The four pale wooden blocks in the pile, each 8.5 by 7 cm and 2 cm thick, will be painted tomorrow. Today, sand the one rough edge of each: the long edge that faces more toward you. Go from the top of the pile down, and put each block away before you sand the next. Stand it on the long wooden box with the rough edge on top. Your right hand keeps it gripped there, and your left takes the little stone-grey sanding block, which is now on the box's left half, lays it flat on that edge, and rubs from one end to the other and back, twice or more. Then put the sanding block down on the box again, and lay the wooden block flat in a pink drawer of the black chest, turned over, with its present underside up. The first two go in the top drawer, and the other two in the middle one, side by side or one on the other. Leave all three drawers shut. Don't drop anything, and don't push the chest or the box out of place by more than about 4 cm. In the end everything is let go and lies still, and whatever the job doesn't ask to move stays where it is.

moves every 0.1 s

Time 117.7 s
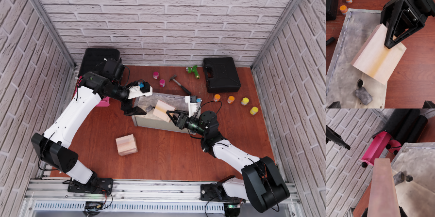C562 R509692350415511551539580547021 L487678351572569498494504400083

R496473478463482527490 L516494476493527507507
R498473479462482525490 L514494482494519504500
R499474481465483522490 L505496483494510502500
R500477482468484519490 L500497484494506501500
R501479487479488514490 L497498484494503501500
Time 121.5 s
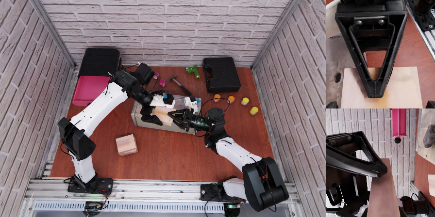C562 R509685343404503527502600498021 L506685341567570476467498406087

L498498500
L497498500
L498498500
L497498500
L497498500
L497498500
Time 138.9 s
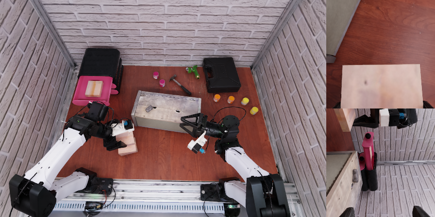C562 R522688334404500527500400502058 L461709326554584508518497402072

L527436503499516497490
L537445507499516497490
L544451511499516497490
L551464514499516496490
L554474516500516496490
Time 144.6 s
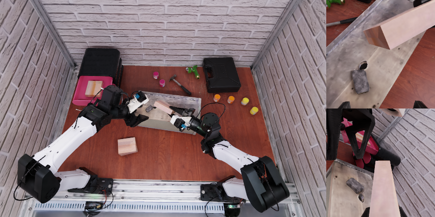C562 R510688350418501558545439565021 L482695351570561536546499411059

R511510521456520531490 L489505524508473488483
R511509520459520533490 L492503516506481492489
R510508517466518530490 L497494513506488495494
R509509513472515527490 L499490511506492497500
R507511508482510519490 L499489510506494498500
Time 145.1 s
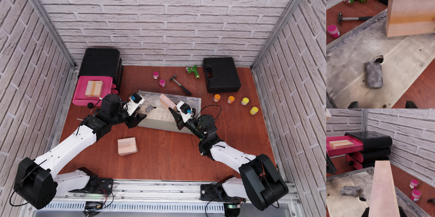C562 R513691356432504573573490568021 L480700354566557549561497421046

R504511505491506513490 L498490509505495498500
R501514502497503507490 L498491508505496499500
R499516500500501503490 L498492507505496499500
R499513499 L498494506504497499500
R499511499501500501490 L499496504503498499500
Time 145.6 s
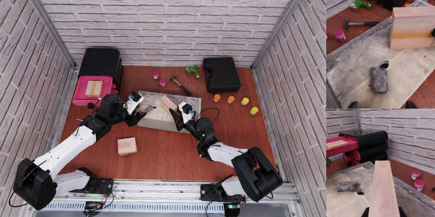C562 R514696357435503575576500566021 L480698356566554553563499422046

R499510498 L499499502
R499509498
R499509498
R499509498
R499509498
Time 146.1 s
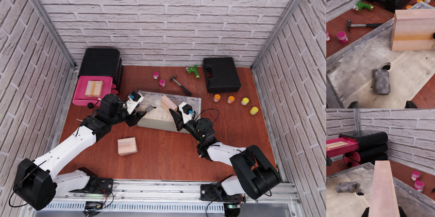C562 R514696357435502576576500565021 L480697356565553554564500423046

R499509498
R499509498
R499508499
R499508499
R499508499498500498490
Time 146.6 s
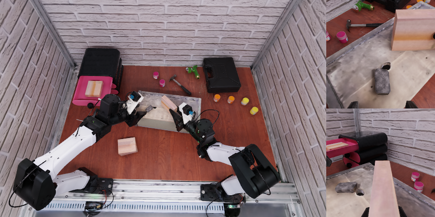C562 R514697357435501576576500565021 L480697356565553554564500423046

R499508499498500498490
R499508499498499498490
R499507499498499498490
R500507499498499498490
R500507499497500498490
R500507499497500498490
R500507500497500498490
R500507500497500498490
R500507500497500498490
R500507500497500498490
R500506500
R500505500
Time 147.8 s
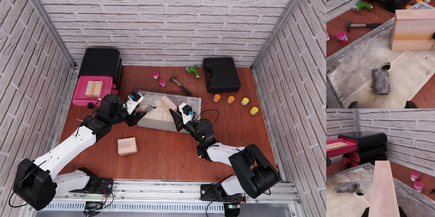C562 R514697357435501576576500565021 L480697356565553554564500423046

R500505500
R500505499
R500505499
R500505500
R500505499
R500505499
R500504500
R500504500
R500504500
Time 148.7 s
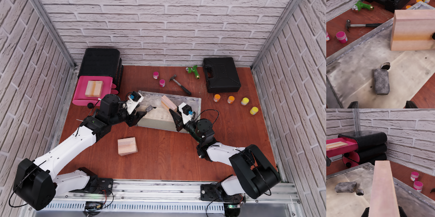C562 R513697357435502576576499565021 L480697356566553554564500423046

R500504499 L502501503500498500500
R501504500 L504502507501497500500
R500504500 L508507511501496500500
R500504499 L512511515502495500500
R500504499 L513516517501495500500
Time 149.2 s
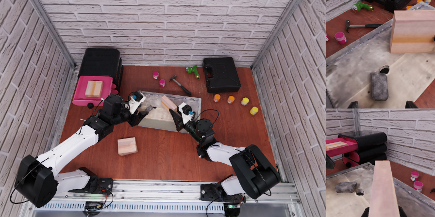C562 R513697357435502576576499565021 L483699357565553554564500423046

R500504500 L512515516501496500500
R500504500 L510511516501497500500
R501504500 L510508515501497499500
R500504499 L510506514502497499500
R500504499 L510504514502498499500
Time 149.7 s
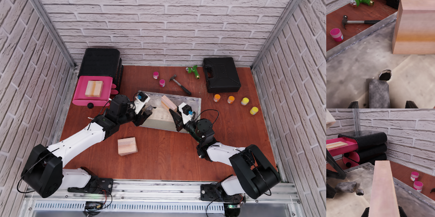C562 R513697357435502576576499565021 L486705360564555554565499424046

R500504500 L508502513
R500504500 L505501512502498500500
R500504500 L504498510
R500503500 L504496509
R500503500 L504495509
R500503500 L504496509
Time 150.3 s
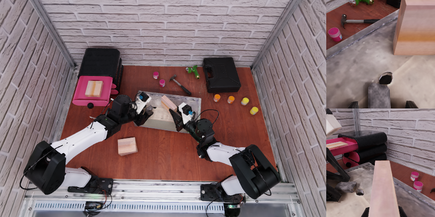C562 R513697357435502576576499565021 L487707361564555554565499424046

R500503500 L503496509
R500503499 L503495507
R500503499 L502495505
R500503500 L501496503
R500503500 L500498502
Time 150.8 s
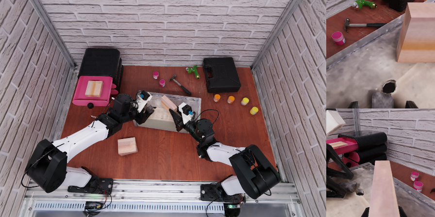C562 R513697357435502576576499565021 L488706363563553556566500425046

R500503500 L500500500
R500503500
R500503500
R500503500
R500503499 L500501500499500500461
R500503500 L500501500499500500461
R500503500 L500501500499500500481
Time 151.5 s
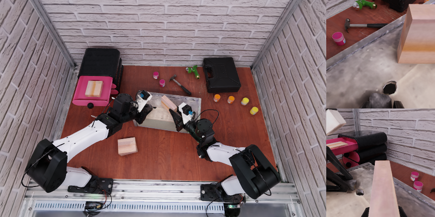C562 R513697357435502576576499565021 L488706363563553556567500425022

R500503500 L500501499499500500486
R500503500 L500500499500500500486
R500503500 L500501499500500500486
R500503500 L498499498498500501490
R500503500 L497498496497500502490
R500503500 L498487495496500503490
R500503500 L499477495496500503490
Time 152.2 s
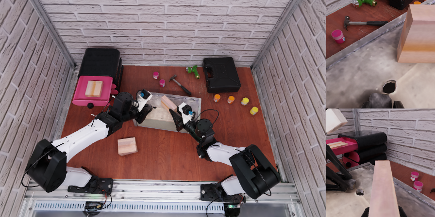C562 R513697357435502576576499565021 L488704363562556555567499425022

R500503500 L505459497
R500503500 L510449498499500501490
R500503500 L519451500500501500490
R500503500 L525462502500501500490
R500503500 L525485502499501501490
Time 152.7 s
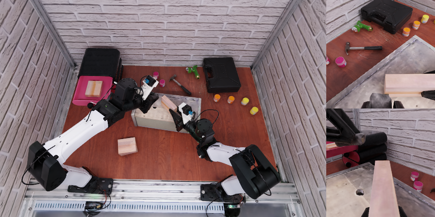C562 R513697357435502576576499565021 L497681365566551555564500423022

R500503500 L522502501497501502490
R500503500 L510509500497500503490
R500503500 L502505501
R500503500 L498501501
R500503500
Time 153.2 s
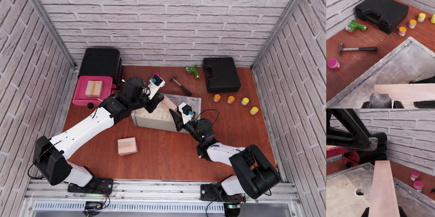C562 R513697357435502576576499565021 L501683365566554553563499423022

R500503500
R500503500
R500503500
R500503500
R500503499
R500503500
R500503500
R500503500
R500503500
R500503500 L504499504
R500503500 L507500509501499499490
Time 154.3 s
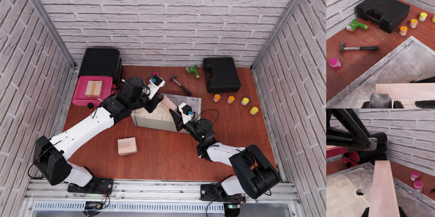C562 R513697357435502576576499565021 L501683365565554554564500423022

R500503500 L511504514
R500503500 L514511517
R500503500 L512516513
R500503500 L508516508
R500503500 L504512503
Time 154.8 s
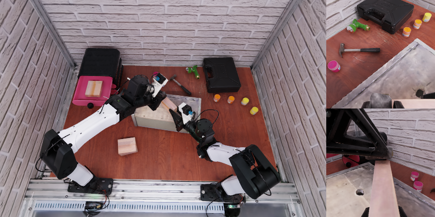C562 R513697357435502576576499565021 L504686370564554554565500424022

R500503500 L502514501
R500503500 L504514496500499500490
R500503500 L508510492500498500490
R500503499 L515509483
R500503500 L521510475
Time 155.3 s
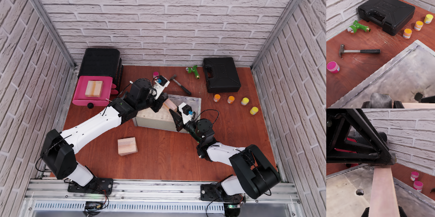C562 R513697357435502576576500565021 L507688368563553557567501425022

R500503500 L524510468
R500503500 L526510464
R500503500 L523511467497502501490
R500503499 L519511471497503501490
R500503500 L508511484497501501490
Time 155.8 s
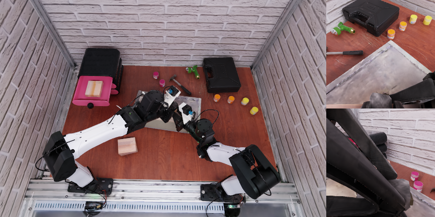C562 R514697357435502576576500565021 L517688356565552555564500423022

R500503500 L501511492
R500503500 L494510501498500502490
R500503499 L490510504499502502490
R500503499 L483510513499503502490
R500503500 L476510521499503502490
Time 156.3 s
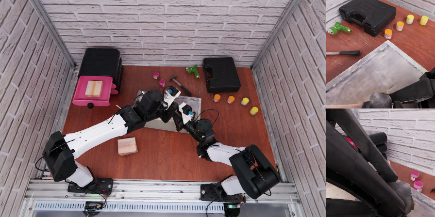C562 R514697357435502576576500565021 L516688358567552553563499422022

R500503500 L469511528
R500503500 L469511528499501503490
R500503499 L477511519499502502490
R500503500 L483511513499502502490
R500503500 L491510506499503502490
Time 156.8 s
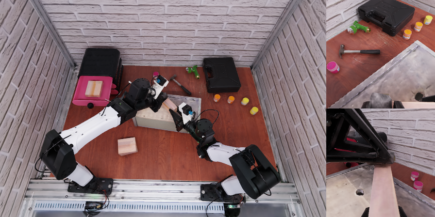C562 R514697357435502576576500565021 L505688370564552557567500425022

R500503500 L496510501498503502490
R500503500 L504510494498502502490
R500503499 L507510490498500502490
R500503499 L515510482
R500503499 L522510474
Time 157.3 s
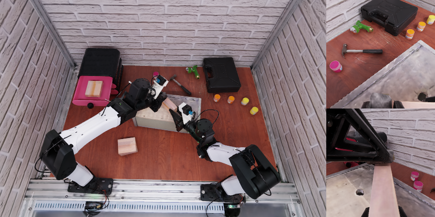C562 R514697357435502576576500565021 L505688370562552558568501426022

R500503500 L528510466
R500503500 L527511465
R500503500 L519511473498500501490
R500503500 L513510480498500501490
R500503500 L505510489
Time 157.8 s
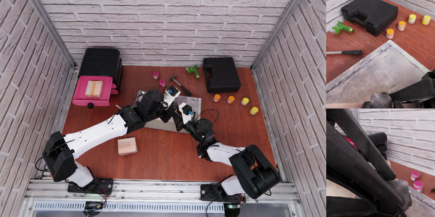C562 R514697357435502576576500565021 L517688356566552554564500423022

R500503499 L501510494
R500503499 L495510501499500502490
R500503500 L491510505499502502490
R500503500 L484510513499502502490
R500503500 L476510521499502502490
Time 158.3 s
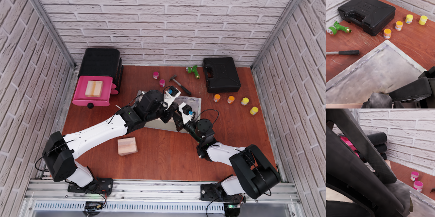C562 R514697357435502576576500565021 L517688357567552552562498422022

R500503500 L469511529
R500503499 L466511533500500503490
R500503499 L471511527500499504490
R500503500 L478511520500500503490
R500503500 L491510507499503503490
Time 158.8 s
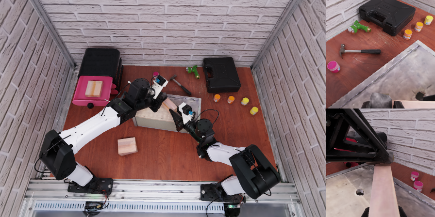C562 R514697357435502576576500565021 L505688369564552557567499425022

R500503500 L498510502499503502490
R500503500 L504510496498502502490
R500503500 L507509492498500502490
R500503499 L515510483
R500503500 L522510475
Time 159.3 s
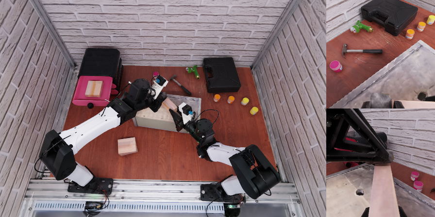C562 R514697357435502576576500565021 L506688368563552558567501426022

R500503499 L529510467
R500503499 L528510466
R500503500 L520511472498501501490
R500503500 L515510479498500502490
R500503500 L507510488
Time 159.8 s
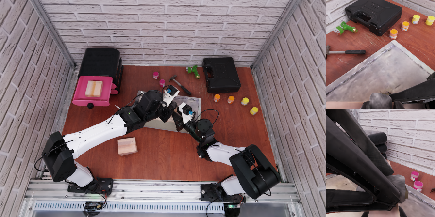C562 R514697357435502576576500565021 L516688357564552556566501424022

R500503500 L505510490
R500503499 L499510498498503501490
R500503499 L495510502498504501490
R500503500 L487510511498505501490
R500503500 L480510518498505502490
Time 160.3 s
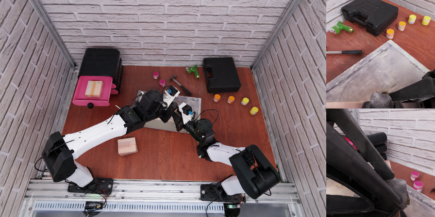C562 R514697357435502576576500565021 L517688357566552554564499423022

R500503500 L473510526499503502490
R500503499 L470511530499502503490
R500503499 L475512522499502503490
R500503500 L483512514498503503490
R500503500 L491507505497503503490
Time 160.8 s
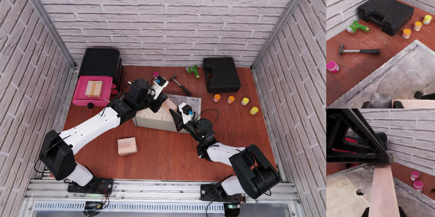C562 R514697357435502576576500565021 L505688369565552556566499425022

R500503500 L495501500497503503490
R500503499 L488492493498503503490
R500503500 L483483486500503501490
R500503500 L474491482503504499490
R500503500 L466500480506504497490
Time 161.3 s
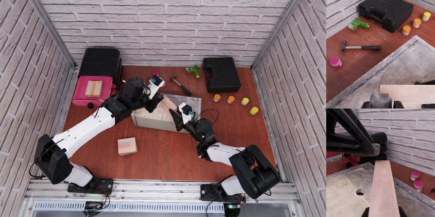C562 R513697357435502576576500565021 L499686366564553555565499424022

R500500500 L464525486505503498490
R500497500 L469540494504503498490
R500494500 L483539499503503498490
R500492500 L492532500503503498490
R500493499 L501517500504504498490
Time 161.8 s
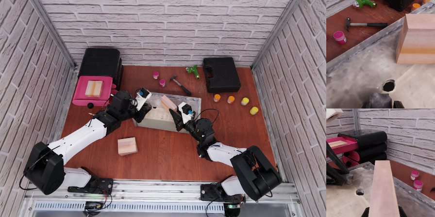C562 R513696357435503576576500565021 L487703363563556555566499425022

R501493499 L502514500503503498490
R501493499 L502510500501503499490
R501493499 L501508500
R501494499 L501504500
R501494499 L501503500
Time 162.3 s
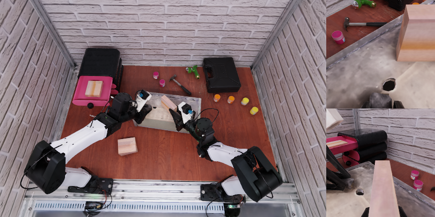C562 R513696357435504576576500565021 L487705363563555555566499425022

R501494499 L501503500
R501494499 L501503500
R501494499 L501504499
R501494499 L501504498
R501494499 L501503498
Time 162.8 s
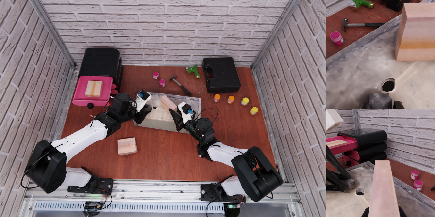C562 R513696357435504576576500565021 L488705363565554554564499424022

R501494499
R501494499
R501494499
R501494499
R501494499 L500500500500500500524
R501494499 L500500500500500500524
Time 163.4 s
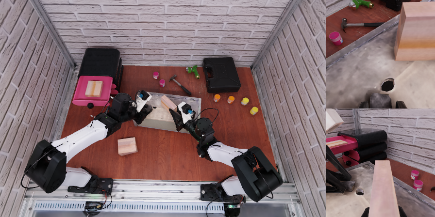C562 R513696357435504576576500565021 L488705363565554554564499423036

R501494499 L500500500500500500518
R501494499
R501494499
R501494499
R501494499500500501490 L498500498499500501500
R501494499499500500490 L497499495498500501500
R500487498498499500490 L495494490497503503500
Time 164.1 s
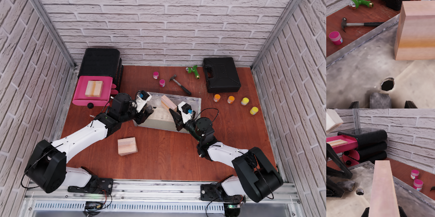C562 R513696357435505576576500565021 L488706362565554554564499423045

R500479498497499501490 L494487485496505503500
R498471496494496507490 L493475477496514505506
R495463494492494513490 L493463472497522505506
R491461491486490524490 L492455465497531505512
R488458487480486533490 L490456457495538507509
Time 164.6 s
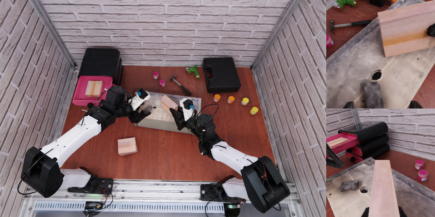C562 R514695357434514574575516564021 L485696357570560538548500412056

R485459483475483538490 L490459454494541508514
R481458478471479541490 L491461453493542509510
R477458472469475541490 L498474457491542510514
R474457468468472541490 L504482459490541511510
R474456465468471539490 L511489465490539510514
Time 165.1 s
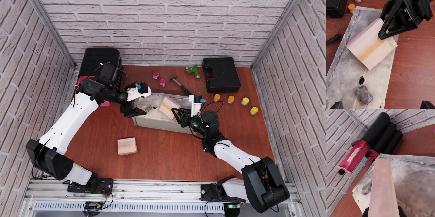C562 R516696355425518564555570545021 L485679351574568505503504400079

R475454464468470538490 L516491469491536509509
R479451466469472535490 L517492475493527506507
R484447469471474533490 L515492482495519504500
R488442475477478530490 L505494483495511502500
R493437482483482528490 L501495484495506501500
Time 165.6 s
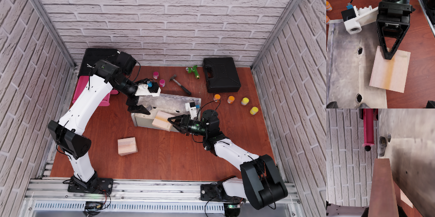C562 R510702343408521532520598494021 L492677350568572486476504403087

R498434495497490523490 L498498483494504501500
R500435503508494518490 L499497485494503501500
R500434507520497515490 L499497487495502500500
R499434509526499513490 L500496488495502500500
R498434510528499512490 L500497490495501500500
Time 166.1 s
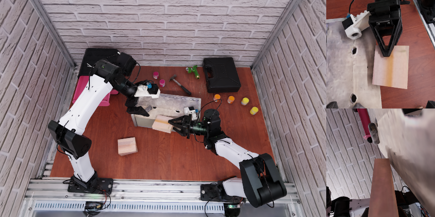C562 R511702341405519524511595471021 L491676347567572483474501403087

R498435510530500512490 L500497492497501500500
R498435510530500511490 L500499496
R498436510531500511490
R499439510530500510490
R500447508528501509490
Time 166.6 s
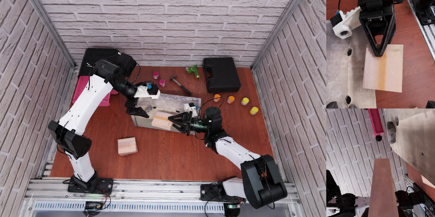C562 R510695343404513525508597478021 L491676346567572481473499404087

R500458505524501508490
R499469503520501506490
R499476503516500505490
R500480502514501504490
R500483502512501504490
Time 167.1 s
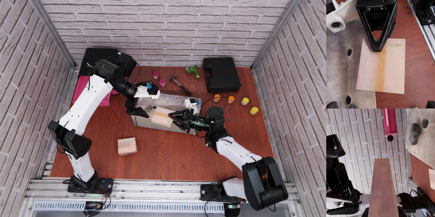C562 R510689343404507526504599489021 L491676346567572481473499404087

R500486502510500503490
R500489501508501502490
R500493501505500502490
R500496501503500501490
hold
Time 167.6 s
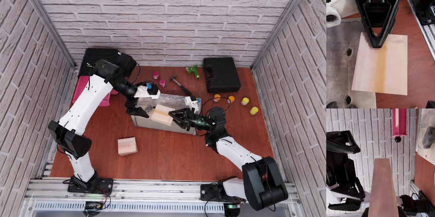C562 R510685344404502526502600497021 L491676346567572481473499404087

hold
R500503501
R500503501
R500503501
R500503501
R500503501
R500503500
R500502500
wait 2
L505501499500501499500
L509502499500503499500
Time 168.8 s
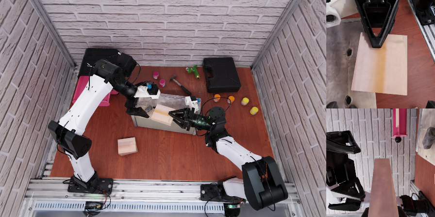C562 R510685344404502526502600498021 L492676346567572480473499404087

L519506498500506498500
L528509497500508498500
L529508497501507497500
L527506498502505496500
L520504498502502496500
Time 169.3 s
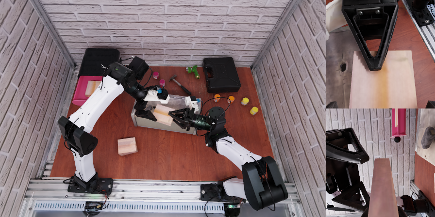C562 R510686344404503526502600497021 L501681344565572475464499407087

L516506498
L513509497
L511506496500499499500
L507501496500500499500
L504498496
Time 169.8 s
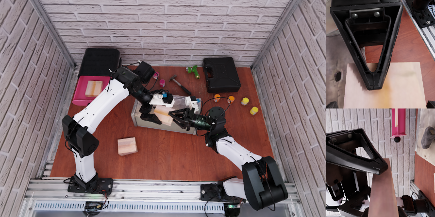C562 R510686344404503526502600497021 L505686342565571473463498407087

L502497498
L501497498
L500495498
L500495498
L499495497
L499495497
